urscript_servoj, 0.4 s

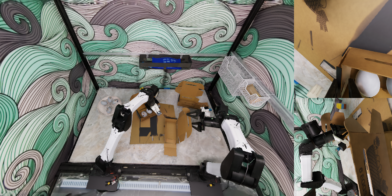R joints -15 75 57 -59 -67 19, 267 -216 216, 33 86 -38, -21 -33 -92, 92. L joints -31 140 128 -61 7 114, 454 4 70, 19 -25 -95, -52 79 -32, 18. Camera -139 30 882, 65 4 -76, 5 -100 -1
servoj([-0.2629, 1.3102, 0.9885, -1.0226, -1.1637, 0.3350]) # right
rq_move(2) # right
servoj([-0.5419, 2.4358, 2.2309, -1.0695, 0.1178, 1.9864]) # left
rq_move(206) # left

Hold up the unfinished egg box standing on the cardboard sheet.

servoj([-0.1530, 1.2132, 0.9370, -0.7408, -1.1076, 0.6294]) # right
rq_move(0) # right
servoj([-0.5424, 2.4332, 2.2053, -1.0488, 0.1374, 1.9617]) # left
rq_move(210) # left
